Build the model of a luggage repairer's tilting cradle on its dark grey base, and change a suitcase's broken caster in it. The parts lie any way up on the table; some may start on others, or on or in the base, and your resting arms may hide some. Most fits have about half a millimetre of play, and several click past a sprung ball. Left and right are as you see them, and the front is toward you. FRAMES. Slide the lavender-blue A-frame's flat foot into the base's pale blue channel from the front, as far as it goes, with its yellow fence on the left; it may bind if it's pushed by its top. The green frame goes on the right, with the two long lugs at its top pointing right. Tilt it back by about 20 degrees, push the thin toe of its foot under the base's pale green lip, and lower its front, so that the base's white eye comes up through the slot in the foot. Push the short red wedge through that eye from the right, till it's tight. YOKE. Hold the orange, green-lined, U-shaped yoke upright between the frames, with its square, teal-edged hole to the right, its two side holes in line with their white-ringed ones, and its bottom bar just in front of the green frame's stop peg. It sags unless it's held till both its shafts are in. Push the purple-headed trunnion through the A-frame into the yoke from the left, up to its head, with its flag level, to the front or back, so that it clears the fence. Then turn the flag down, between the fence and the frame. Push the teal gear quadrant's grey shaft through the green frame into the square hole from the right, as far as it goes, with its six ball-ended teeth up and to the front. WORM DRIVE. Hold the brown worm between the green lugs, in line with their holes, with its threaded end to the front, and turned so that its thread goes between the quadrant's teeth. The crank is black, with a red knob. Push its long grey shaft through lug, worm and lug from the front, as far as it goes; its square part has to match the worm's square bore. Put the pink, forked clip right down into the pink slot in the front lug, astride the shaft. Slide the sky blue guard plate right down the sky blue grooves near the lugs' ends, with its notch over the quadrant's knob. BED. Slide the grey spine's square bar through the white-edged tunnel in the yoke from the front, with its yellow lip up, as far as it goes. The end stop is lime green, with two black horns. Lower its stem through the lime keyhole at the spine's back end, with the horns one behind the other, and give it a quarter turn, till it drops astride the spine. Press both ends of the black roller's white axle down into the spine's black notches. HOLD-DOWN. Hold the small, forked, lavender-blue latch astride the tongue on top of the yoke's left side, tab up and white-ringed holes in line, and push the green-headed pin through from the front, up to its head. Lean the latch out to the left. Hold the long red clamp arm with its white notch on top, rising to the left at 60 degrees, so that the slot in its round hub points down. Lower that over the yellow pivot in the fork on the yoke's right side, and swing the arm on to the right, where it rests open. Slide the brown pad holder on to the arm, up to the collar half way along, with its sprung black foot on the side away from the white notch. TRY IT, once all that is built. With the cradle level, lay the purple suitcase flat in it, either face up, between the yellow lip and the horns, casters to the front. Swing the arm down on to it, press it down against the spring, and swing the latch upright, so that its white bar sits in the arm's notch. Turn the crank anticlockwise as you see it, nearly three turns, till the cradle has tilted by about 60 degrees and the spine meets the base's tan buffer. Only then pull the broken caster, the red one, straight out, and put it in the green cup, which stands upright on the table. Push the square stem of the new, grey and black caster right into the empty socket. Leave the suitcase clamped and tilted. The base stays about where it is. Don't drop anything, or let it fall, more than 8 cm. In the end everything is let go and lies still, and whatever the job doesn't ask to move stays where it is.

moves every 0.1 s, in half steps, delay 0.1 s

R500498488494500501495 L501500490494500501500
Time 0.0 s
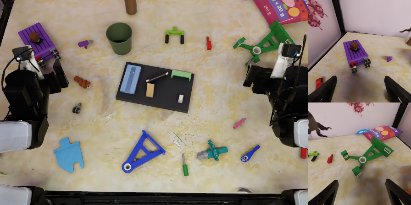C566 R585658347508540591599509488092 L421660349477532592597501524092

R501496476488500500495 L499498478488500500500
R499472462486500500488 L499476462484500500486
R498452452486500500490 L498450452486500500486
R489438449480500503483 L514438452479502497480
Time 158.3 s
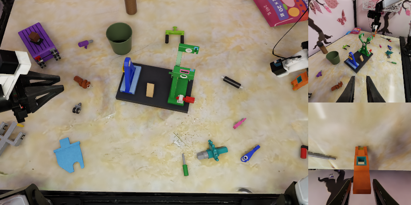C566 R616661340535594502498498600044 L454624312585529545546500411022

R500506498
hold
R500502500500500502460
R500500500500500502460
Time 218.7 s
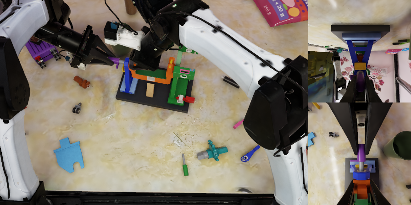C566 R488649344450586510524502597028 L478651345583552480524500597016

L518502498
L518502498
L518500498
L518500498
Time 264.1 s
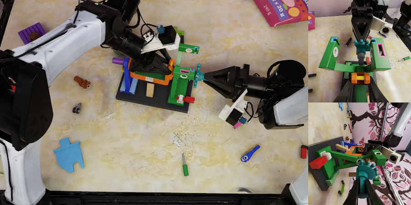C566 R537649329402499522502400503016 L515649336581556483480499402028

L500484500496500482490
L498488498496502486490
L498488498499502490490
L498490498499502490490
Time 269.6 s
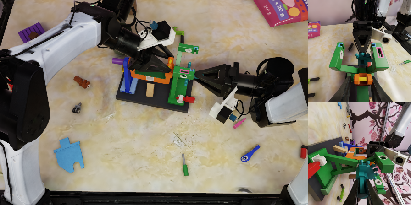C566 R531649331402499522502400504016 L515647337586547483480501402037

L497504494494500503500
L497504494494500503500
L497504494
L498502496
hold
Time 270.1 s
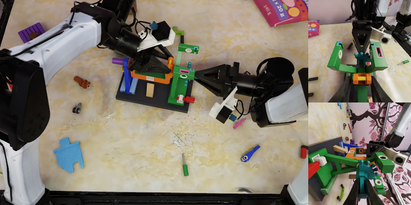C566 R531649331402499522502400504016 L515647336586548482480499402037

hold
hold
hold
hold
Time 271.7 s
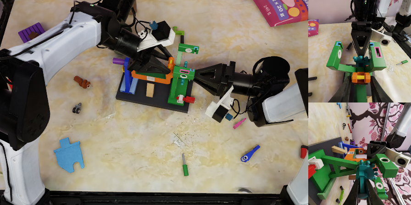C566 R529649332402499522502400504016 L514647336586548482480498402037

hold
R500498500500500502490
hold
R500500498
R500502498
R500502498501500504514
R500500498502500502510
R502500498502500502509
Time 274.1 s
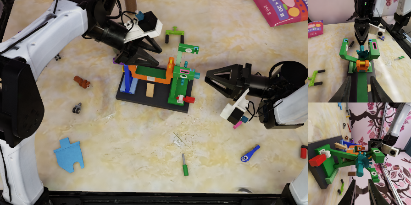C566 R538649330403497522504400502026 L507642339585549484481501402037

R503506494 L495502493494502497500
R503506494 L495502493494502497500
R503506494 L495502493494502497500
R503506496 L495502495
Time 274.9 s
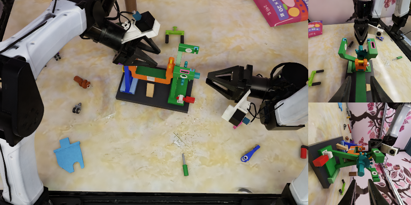C566 R539649329402497522504400503026 L506642338586548482480499402037

hold
hold
R506504517482510500500 L486492500500494500500
R514506532464520503500 L470482500500490498500
R529504555444532507500 L441464497499482494500
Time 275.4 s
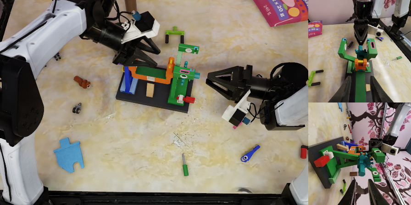C566 R539650329403498523504400508026 L505642338586547482480498402037

R541494571435544508500 L421436494503476492500
R557488583427554511500 L401408484508470487500
R566486588421560512500 L392398476510468485500
R577488581417566515500 L388410460508464485500
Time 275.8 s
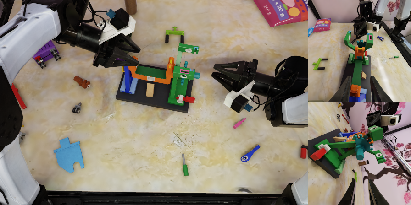C566 R545650338409505541512408537026 L491637337589545493494496400037

R582496570413568515500 L387422450506462485500
R587502551413568517500 L393438433504460485500
R590504539415570517500 L396444427506458485500
R593506520417572517500 L409458421508460485500
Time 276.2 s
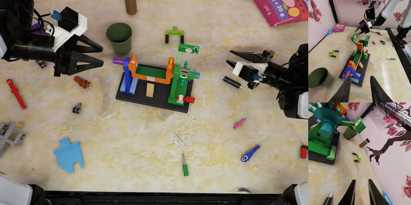C566 R557649349426520564535430563026 L472627330591538514516498401037

R593506504419572516500 L422468423508462487500
R595506484421574514500 L443484431509466489500
R597506467423576514500 L454494437507470489500
R594504446425578514500 L469500450505476493500
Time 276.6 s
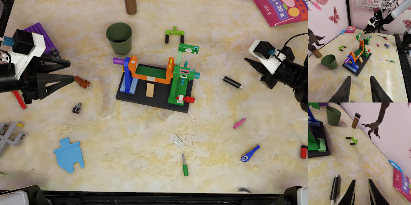C566 R572650350448543574563460567026 L458624318588532535538499407037

R594502427425578512500 L477500463505482495500
R589498406427580509500 L489500477504490498500
R585492390428580507500 L496498488504494498500
R576488371434580504500 L501496494
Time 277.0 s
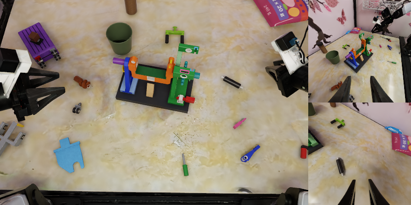C566 R586651340473567569587486547026 L454624313585529544546499411037

R571486360436578502500 L503496494
R560482351441574497500 L501494496
R553476350445570495500 L501496496
R546472355453564492500 L501496496
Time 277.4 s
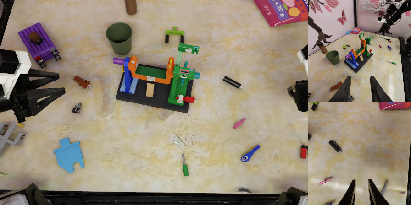C566 R597651321495585552599497513026 L454624313585528545547499412037

R545470361458560489500
R554500388468552488506
R563528413474544487506
R565560443482532488505
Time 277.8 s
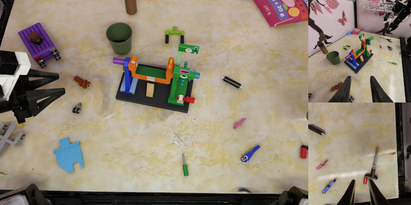C566 R605649303511594534599494484030 L454624312585528545547500412037

R558580462485520492500
R546574480491512493500
R541560491497506492500
R531540494501502492500
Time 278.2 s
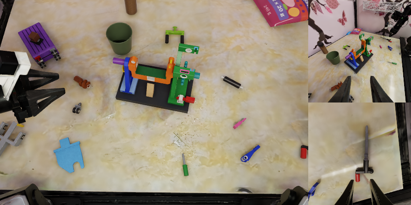C566 R612664293514597519595492470033 L454624312585528545547500412037

R525528493501500492500
R518510500503498492500
R515500504503496492500
R511494509503494492500
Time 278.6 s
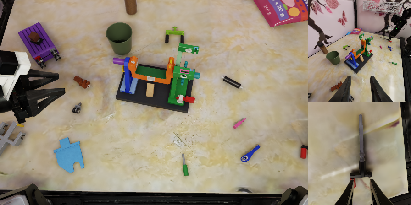C566 R614670291514598517594492467033 L454624312585528545547500412037

R509492507503494494500
R509494505501494494500
R506494503501494494500
R506494503501496494500
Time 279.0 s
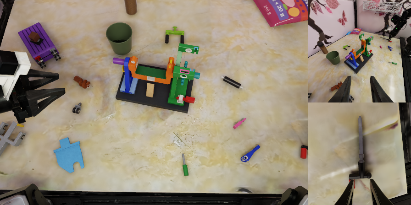C566 R615670292515597517594491468033 L454624312585528545547500412037

R504494503
R502494504
R502494502
R500496502
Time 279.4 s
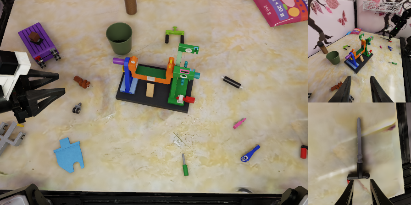C566 R616669292517597518594489469033 L454624312585528545547500412037

hold
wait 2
R501504510502500500500
R500510518504498499500
R501516520
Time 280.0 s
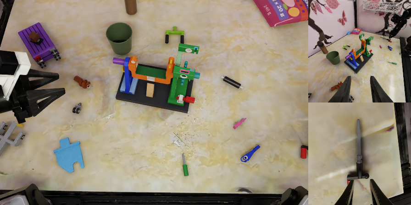C566 R616669292518597519594488469033 L454624312585528545547500412037

R500524516
R499528510
R499528508
R499526506
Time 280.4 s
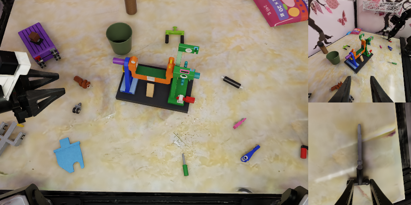C566 R617671294518596520595488470033 L454624312585528545547500412037

R501526506
R499522504
R498522500
R496522499499502504500
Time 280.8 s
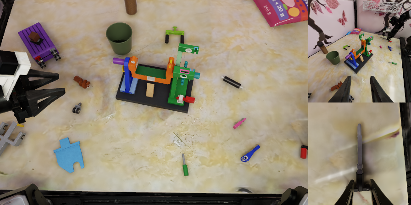C566 R617674295519596520595488470033 L454624312585528545547500412037

R496522497
R496518497
R496514497
R496510497
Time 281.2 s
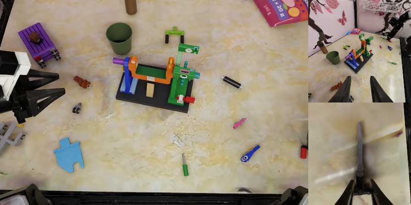C566 R617675295518596520595488470033 L454624312585528545547500412037

R496510497
R495510495
R495510495
R495508495
R496506497
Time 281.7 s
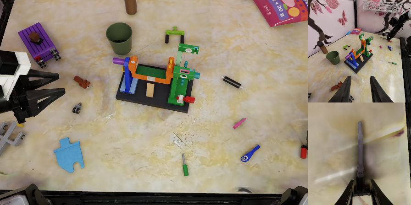C566 R617676295518596519595488470033 L454624312585528545547500412037

hold
hold
R498500500500500502467
R498500502500500502467
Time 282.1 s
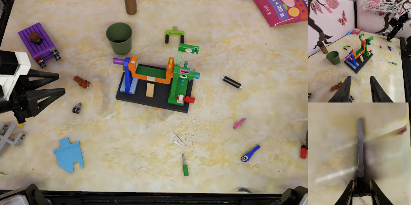C566 R617677295518597519595489470023 L454624312585528545547500412037

R498500502500500500486
R498500502500500500486
R500500500500500500486
R495482493496500502490
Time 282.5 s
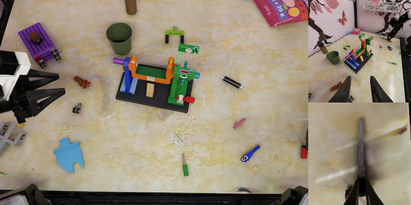C566 R617677295518597519594489469014 L454624312585528545547500412037

R490464487493500505490
R495442495496498502490
R505424507504500498490
R507438509506500497490
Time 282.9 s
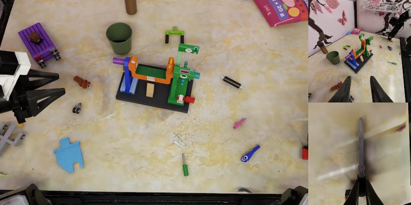C566 R616673294516597517595490469014 L454624312585528545547500412037

R502462504
R498484496
R498488496
R500486500
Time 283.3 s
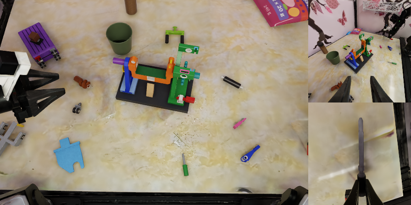C566 R616669295516597518595490469014 L454624312585528545547500412037

R502486502
R502486504
R505488505
R502492504
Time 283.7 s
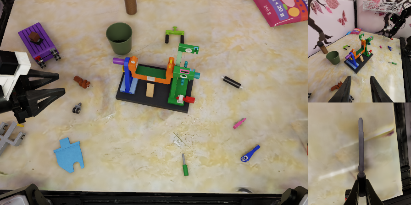C566 R616668295516597518595490469014 L454624312585528545547500412037

R502496502
hold
hold
R497494525510492497490 L505510522493498509500
R492486549518484498490 L510520543486494516500
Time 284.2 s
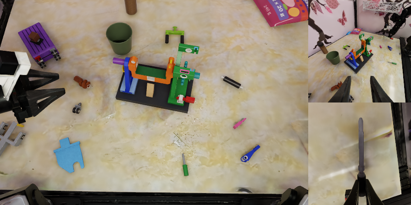C566 R616667295517597519595490469014 L454624312585528545547500412037

R483474585530472496490 L524526576483488522500
R472462614542462495490 L533522601483482526500
R457450635550452494490 L552500622491472523500
R446442644554448495490 L566482637496464517500
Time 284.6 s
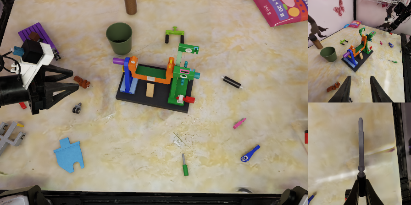C566 R613663305514594532598492480014 L461629318582540540546494412037

R432434644556444495490 L582460635503458506500
R423428641556444497490 L590444632507456495500
R412422630556442497490 L596426617512454482500
R403416621556442499490 L602414606515454472500
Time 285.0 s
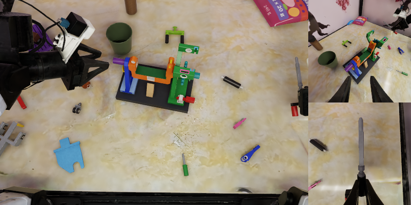C566 R602654323503583556600493506014 L477629332576547545555492417037

R395410610556442499490 L606400587513456462500
R388406601557442501490 L611390577514458454500
R380402588557442501490 L610380558513462444500
R375400579557442501490 L611374544512464438500
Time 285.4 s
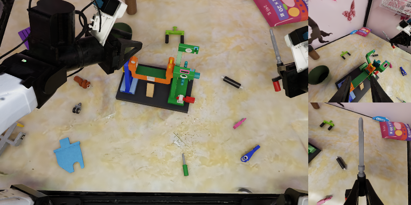C566 R585643337484568572594489532014 L496622339575538555564484425037

R371396563559442503490 L603378529508470436495
R368392553559442505490 L593378518508474438495
R368392537557442505490 L574388513507478443500
R364388528557442505490 L561398506506482449500
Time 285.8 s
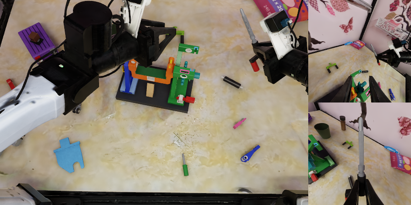C566 R566630344461550577582481554014 L515611339577521560564467430033

R373396514553448505490 L545416506507486459500
R383404503551452506490 L537430505508488467500
R403420496543460507490 L521442509509490475500
R417430495539466505490 L512448515510490481500
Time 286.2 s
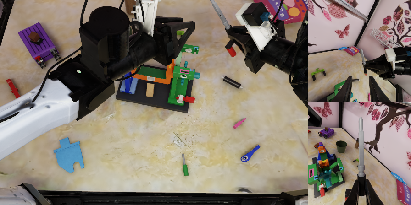C566 R547617345440533573567470568014 L523606337578512562560457433033

R435444498531474504490 L504450518510490485500
R449454498525480505490 L502454518510490487500
R468466502519486504490 L504456516511492489500
R478476505514492502490 L504458514511492489500
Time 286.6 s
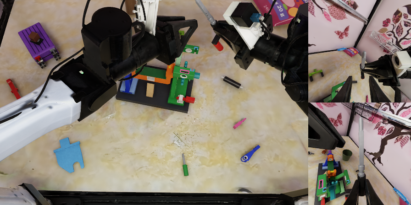C566 R538611343431524568559464573014 L524604337577510563560455434033

R485482506512494502490 L503462510511494489500
R485484506512496502490 L501474506507496493500
R487484506510496503490 L501486504503498496500
R487486506510496501490 L500496502
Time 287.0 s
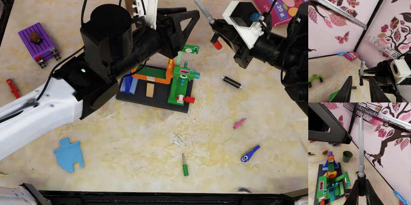C566 R537610343430523567558463573014 L524599339576504565560455433033

R491490505508498501490
R495490505506498501490 L502504500
R498492502 L500506500
R500496502 L502506500
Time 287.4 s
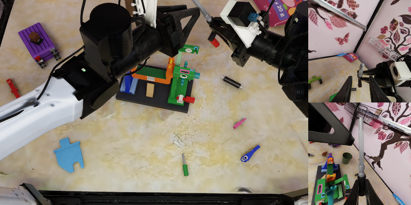C566 R536609343429520567557461572014 L524598339575503566560455433033

L500504498
L500504498
L500504498
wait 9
L509502507500498502500
L518502514
L524502517502498504500
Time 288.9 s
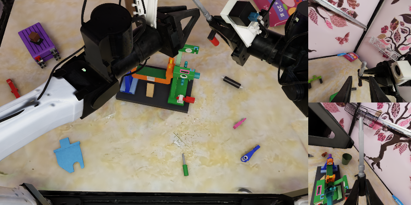C566 R536608343428519567556460572014 L524599339575503566560455434033

L522500515
L516496514
L514490514
L516488516
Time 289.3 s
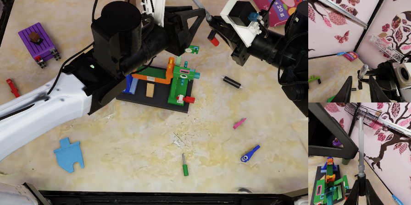C566 R536608343428519567556460572014 L528601341576505565560455434033

L518490516
L518494516
L514496512
L507496509
